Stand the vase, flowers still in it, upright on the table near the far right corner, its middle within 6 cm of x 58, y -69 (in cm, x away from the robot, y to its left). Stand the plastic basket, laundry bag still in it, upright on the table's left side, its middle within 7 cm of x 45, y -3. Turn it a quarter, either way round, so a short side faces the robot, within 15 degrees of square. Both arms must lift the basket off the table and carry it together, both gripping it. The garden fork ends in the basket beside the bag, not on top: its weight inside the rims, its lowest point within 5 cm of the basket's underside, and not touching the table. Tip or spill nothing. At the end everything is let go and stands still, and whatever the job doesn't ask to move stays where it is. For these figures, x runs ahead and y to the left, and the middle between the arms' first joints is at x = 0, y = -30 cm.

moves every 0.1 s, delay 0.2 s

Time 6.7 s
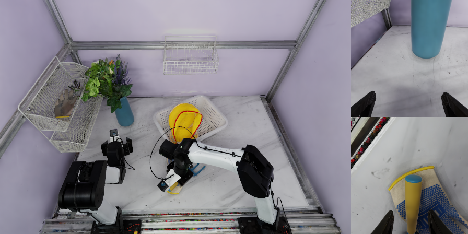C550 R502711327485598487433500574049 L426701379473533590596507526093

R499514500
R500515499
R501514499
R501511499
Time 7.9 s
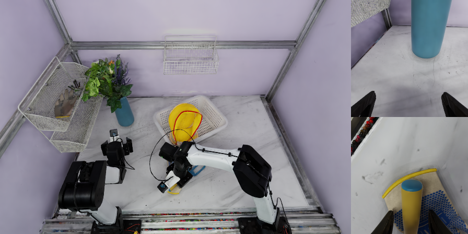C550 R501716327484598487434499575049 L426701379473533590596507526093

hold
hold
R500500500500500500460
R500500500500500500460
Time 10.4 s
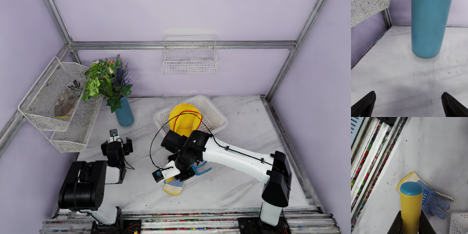C550 R498683321468595493456492590021 L426701379473533590596507526093

R488436489500512517490
R490443492501510515490
R490441491502510516490
R491440491502511516490
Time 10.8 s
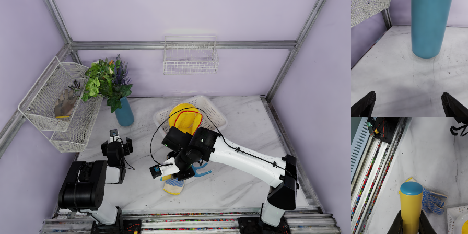C550 R495671318460592496466490594021 L426701379473533590596507526093

R490435490502513517490
R492442494503511515490
R497440500503513517490
R502439506503516518490
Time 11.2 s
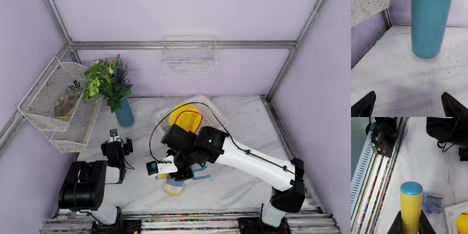C550 R492660314453588499476488596021 L426701379473533590596507526093

R502446507503514517490
R509449517504515519490
R515454528504515521490
R513461528504513519490
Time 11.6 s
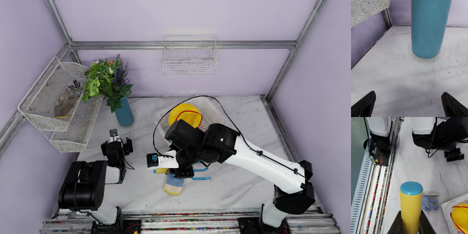C550 R492650314446584505489487598021 L426701379473533590596507526093

R514465535504513520490
R512469535504511520490
R515473537504511521490
R510470531505508520490
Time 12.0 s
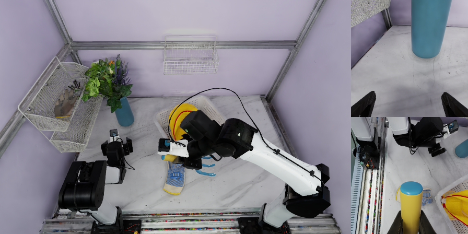C550 R499646323441580514504486599021 L426701379473533590596507526093

R509467530507507521490
R509465531507507521490
R514468536507508521490
R510467530507507519490
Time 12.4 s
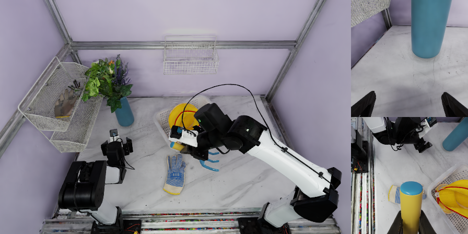C550 R505647333437575520517488598021 L426701379473533590596507526093

R510467529508506519490
R511466531509506520490
R515467535509508521490
R512466530509507519490
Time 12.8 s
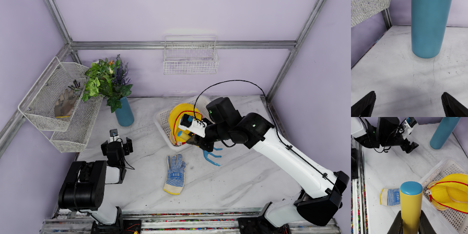C550 R511647344434570527529491595021 L426701379473533590596507526093

R510464529510506519490
R511463531510506519490
R516464536510508519490
R513465530511506517490
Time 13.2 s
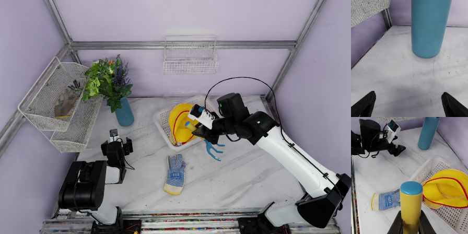C550 R517648354431564534540494592021 L426701379473533590596507526093

R512465529511506517490
R513466531511506517490
R517466536511508517490
R514467531511507515490
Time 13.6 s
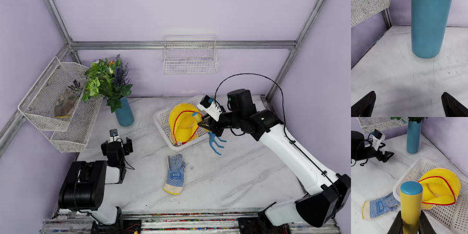C550 R523647364430558541550498587021 L426701379473533590596507526093

R512470532511506514490
R513473535510507514490
R518474541510508515490
R515474534510507513490
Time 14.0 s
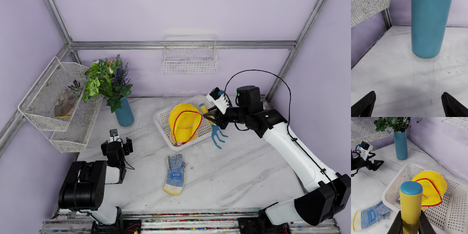C550 R530645373429551549558502581021 L426701379473533590596507526093

R515472533511507513490
R515470534511507514490
R519470539511508514490
R517472533511507512490
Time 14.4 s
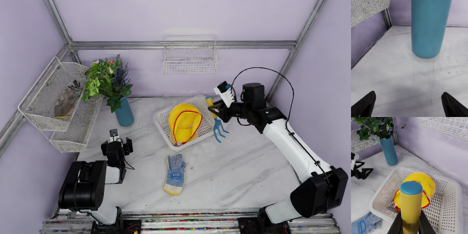C550 R536646384431545557566508575021 L426701379473533590596507526093

R516472534511507512490
R516469535512508512490
R519469539512509513490
R519473544512510512490
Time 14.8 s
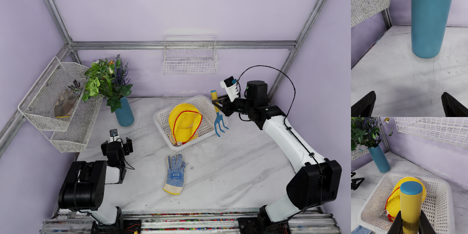C550 R542647394434540563572514567021 L426701379473533590596507526093

R515474546514509511490
R508468535515506509490
R502472531516505507490
R498476528517505505490
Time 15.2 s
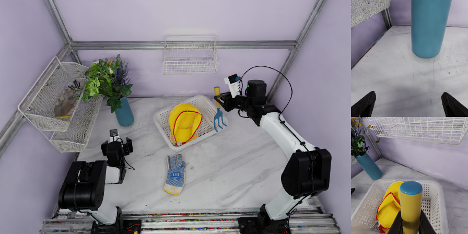C550 R546652406437538568577523560021 L426701379473533590596507526093

R495486526517506503490
R494499523516508501490
R493510515514510500490 L501497503502501500500
R493513512513511499490 L501495507504502500500
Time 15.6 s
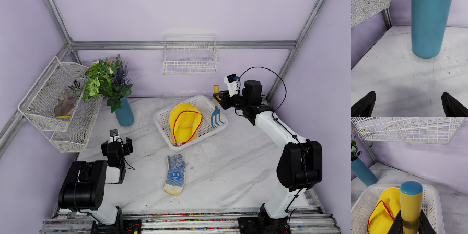C550 R546657413439534572579523556021 L426701379473533590596507526093

R498500511513510500490 L501495507504502500500
R499500515510510499490 L503488515508504500500
R500502519507510498490 L505480524513507500500
R497507525501510496490 L506471534519510500500
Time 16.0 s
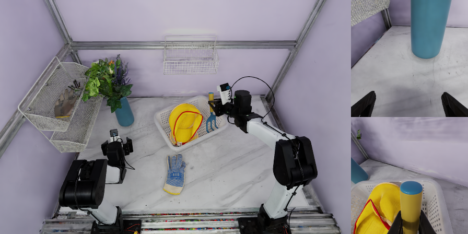C550 R543669414445536576584520551021 L426701379474532591596507526093

R494511529496509495490 L507462541524512499500
R497497526498507497490 L506464533521510500500
R498497526496507496490 L507463530521510500500
R498500527492506496490 L508464527520510500500
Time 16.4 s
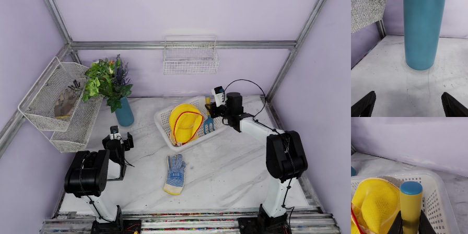C550 R540680419453546575588519544021 L427698387480522596598503519093

R497496525495505497490 L506472522516508500500
R497504521492504496490 L504477516513506500500
R498508516491504496490 L504480511510505500500
R496505519492504496490 L502484510509504500500
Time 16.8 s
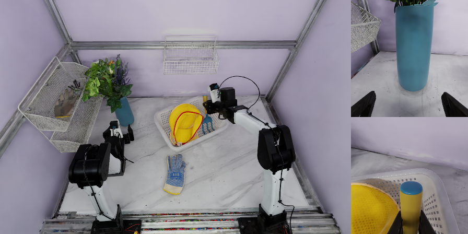C550 R539686425458557570591519538021 L428692394488508599599500512093

R498499514497503498490 L501487508507503500500
R498497512498503498490 L501491506505503500500
R499493512499503499490 L500493504504502500500
R498491516500503499490 L500493504503502500500
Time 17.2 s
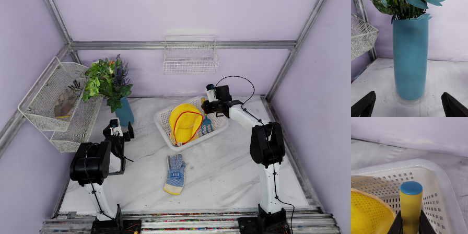C550 R538694428463569563592520533021 L429689396490502600600499510093

R498492514500502499490 L500494504503501500500
R497492513501502499490 L500494504
R498491512 L500496503
R497492512502502500490 L500498501
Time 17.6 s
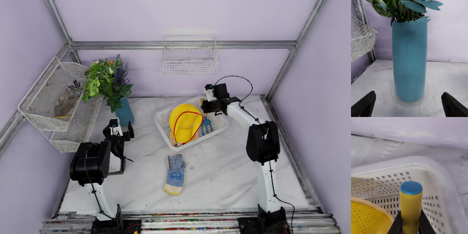C550 R538696430466574558593520530021 L429688397491500600600499509093

R497493512502502500490
R497495513502502500490
R497493511503501500490
R497492510504501501490
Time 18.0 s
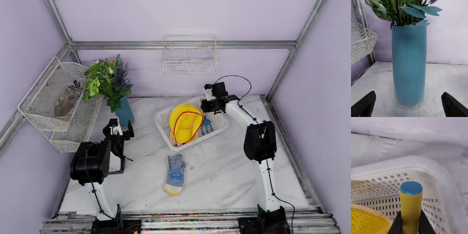C550 R538698431467576556594520528021 L429687397492499600600499508093

R497491510505501501490
R498490510505501501490
R497490510505500501490
R497490510505500501490
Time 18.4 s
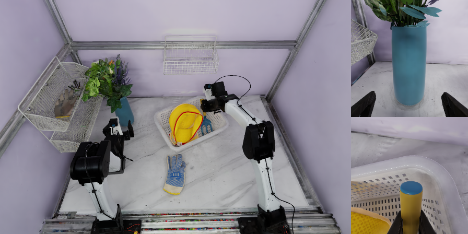C550 R538698431468577555594519528021 L429687397492498600600499508093

R497490509505500501490
R498490508505500501490
R498490507505500501490
R499491506505500501490
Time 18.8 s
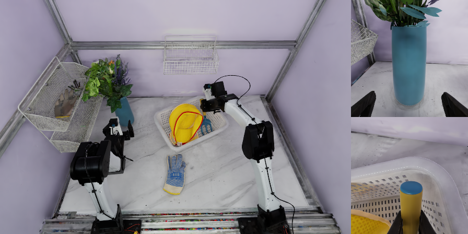C550 R538698432468577555594519528021 L429687397492498600600499508093

R500492504503500501490
R500495502
R501497500
R501497500
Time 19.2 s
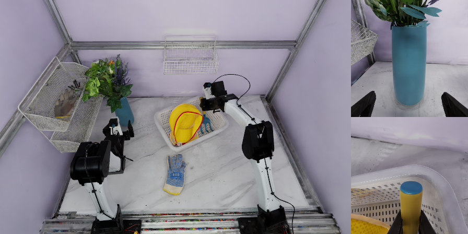C550 R537697434467575558594519528021 L429687397492498600600499508093

R501497500
R501497500
R501497500
R501497500
R501498500
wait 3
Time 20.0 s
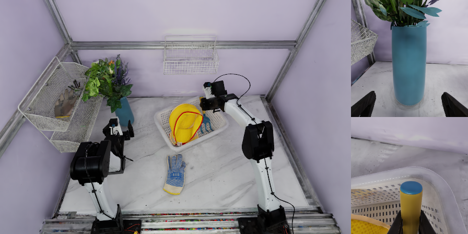C550 R537696434467574558594519528021 L429687397492498600600499508093

hold
R500500499500500500516
R500499499500500500516
R500499499500500500514
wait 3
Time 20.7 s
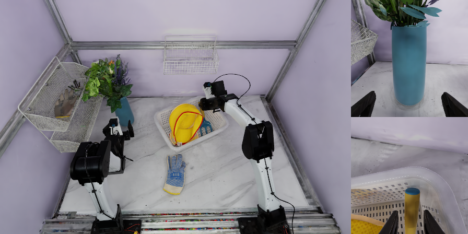C550 R537696434467575558594519528036 L429687397492498600600499508093

R501496494 L499501505
R503493489 L499501510
R506486477 L498500521
R507474469 L497500529
R505472478503500501500 L498501523
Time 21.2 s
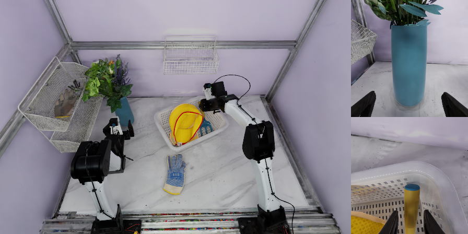C550 R538698431468576556594519528036 L429688399492498600600499508093

R504467479505501501500 L498503523
R504472475504501501500 L497505524
R505485472 L497504524
R503481470503501500511 L497504524
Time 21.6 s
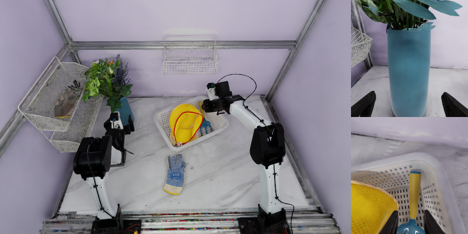C550 R540689423467575558594519528036 L428687407492497600600499508093

R502477469506502500511 L498505523
R502478467506502499506 L497504523
R500473467509503499514 L498504522
R500471469512504499514 L498505520
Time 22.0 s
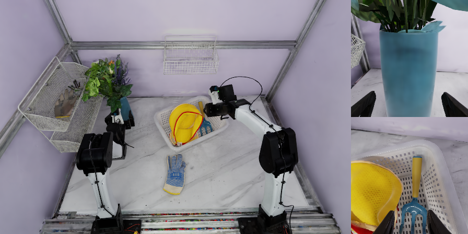C550 R542685412469575558594518528046 L427687415492497600600499508093

R501474466512506499507 L498504520
R501480478510505500500 L498504514
R502481482510505500500 L499502510
R503485484509505500500 L499501507
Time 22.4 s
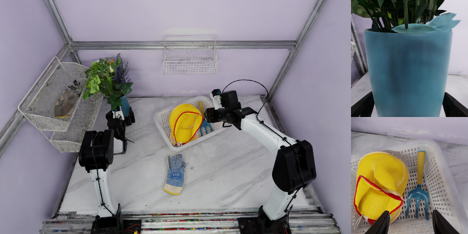C550 R541676400471570565595514528060 L427688421492498600600499508093

R503489481507505499500 L499501507
R501487482507505499500 L499500507
R502487487507505500500 L499500506
R503492490506504500500 L499500505
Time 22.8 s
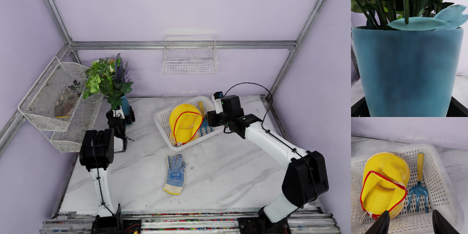C550 R541672394473565571596511526060 L427688423492498600600499508093

R503495493504504500500 L499500504
R502496494504503500500 L499500503
R501496493503503500500 L500500502
R502496492503503500500 L500500502
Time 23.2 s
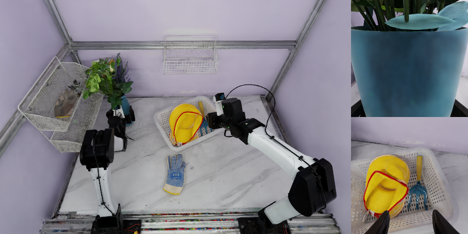C550 R542668390475561575597509524060 L426688424492499600600499508093

R502495492504503500500
R502498494503502500500
R501500497
hold
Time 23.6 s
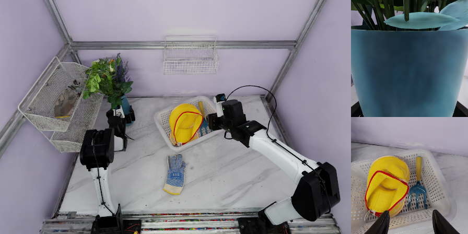C550 R542667388477559577597508523060 L426689424492499600600499508093

hold
hold
hold
hold
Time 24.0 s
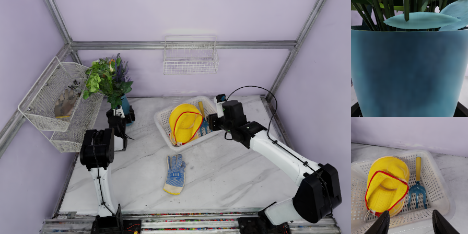C550 R542666387477559578597508523060 L426689424492499600600499508093

hold
R501498500
hold
hold
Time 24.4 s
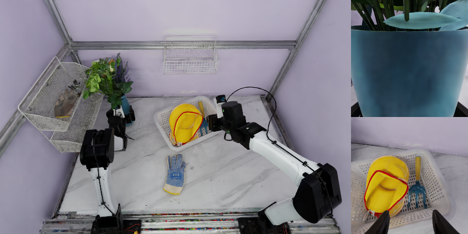C550 R542667387478558578597508522060 L426689424492499600600499508093

hold
hold
hold
L500499500500500500472
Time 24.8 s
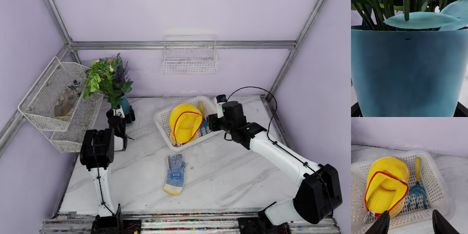C550 R542666387477558578597508522060 L426689424492499600600499508093

L500499500500500500472
L500499500500501500482
L500500500500500500482
L500499500500500500482
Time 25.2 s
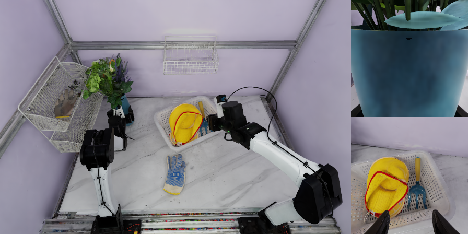C550 R542667387477558578597508522060 L426689424492499600600499508084

L501495500
L501491500
L503480499
L505469498
L512458492500502500490
L518448486502503501490
L517449487505503501490
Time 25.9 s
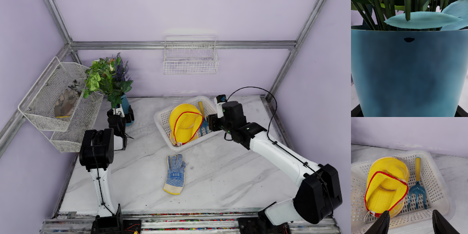C550 R542667387477558578597508522060 L426688425492503600600499508084

L524446480509507501490
L528443475512510501490
L525444475513510501490
R494502497501500500507 L529440472516514501490
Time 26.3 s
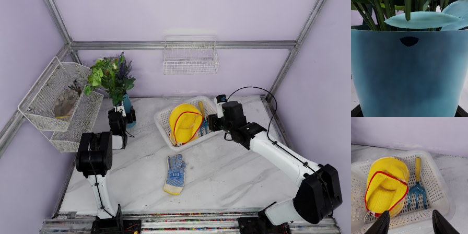C550 R542667387477558578597508522060 L431687420495512599600499505084

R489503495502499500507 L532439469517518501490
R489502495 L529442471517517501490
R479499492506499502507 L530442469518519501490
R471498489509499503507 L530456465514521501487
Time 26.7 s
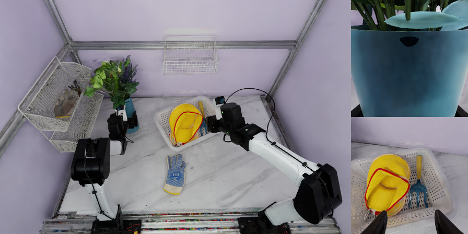C550 R540669386477559578597507523066 L437683412507513599600497494081

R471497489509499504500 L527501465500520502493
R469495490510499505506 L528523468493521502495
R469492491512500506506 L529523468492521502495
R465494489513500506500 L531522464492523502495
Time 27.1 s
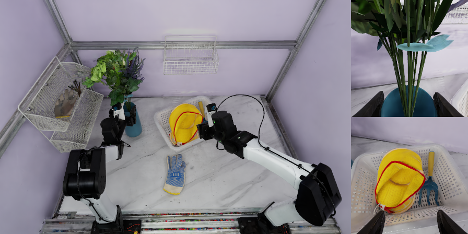C550 R531672380473556578596507528074 L442665404521492598598500479070

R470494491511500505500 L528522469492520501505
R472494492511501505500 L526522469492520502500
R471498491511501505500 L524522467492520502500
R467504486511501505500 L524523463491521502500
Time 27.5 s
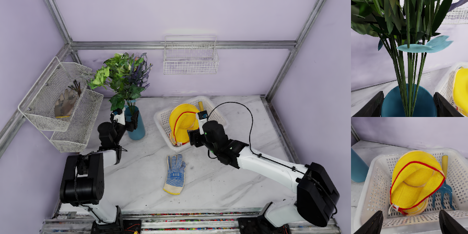C550 R520673374468548582594507533078 L447665397536492593593502464070

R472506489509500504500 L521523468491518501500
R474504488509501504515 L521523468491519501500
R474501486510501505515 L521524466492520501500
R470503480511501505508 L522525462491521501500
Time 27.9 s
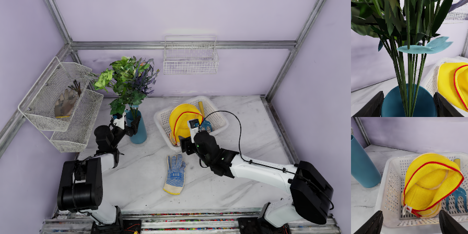C550 R511675368464541584593506537081 L450665390548492587587503452070

R474503483509500504500 L520524466491519501500
R476503484509501504500 L520527467491518501500
R476502483510501504500 L520529468490518500500
R472504478511500504500 L519531466490518500500
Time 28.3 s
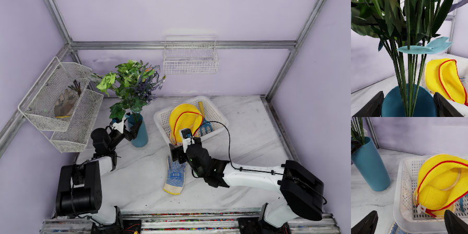C550 R501677361460533585591506541092 L453664384560492580580506440070

R476505481509500503500 L518531469489516500500
R478504482510500503500 L516536472488515499500
R477502482511501504500 L515541474486513499500
R472505477511500503500 L514546475485513498500
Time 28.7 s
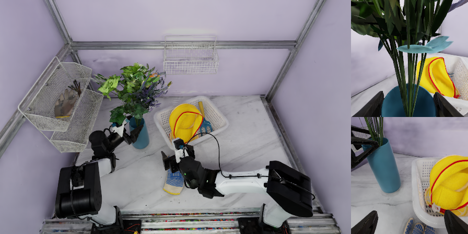C550 R493680353456525586590506544092 L456664379568491572573511433070

R476505479509500502500 L512548478484511498500
R475505484510500503500 L511557481482509497500
R474502490510500505500 L509565484480507497500
R471504491510500505500 L507571487478506497500
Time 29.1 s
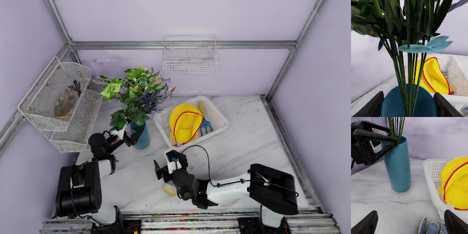C550 R485683345453518587588504547092 L457664375573488567568517428070

R478499493508500504500 L506570488476504497500
R481497499507500505500 L505572489475503498500
R484497505507500505500 L504575490473503498500
R487499506505500503500 L504574491472502499500
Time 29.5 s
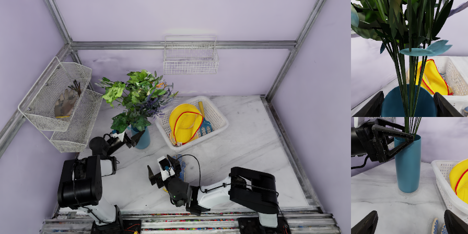C550 R478687342452511587587502549092 L458664374576483563565521427070

R492501503504500501500 L504573491471502499500
R494497501 L503573491470502499500
R494497501 L503573491470502499500
R495499502 L503573491469502498500
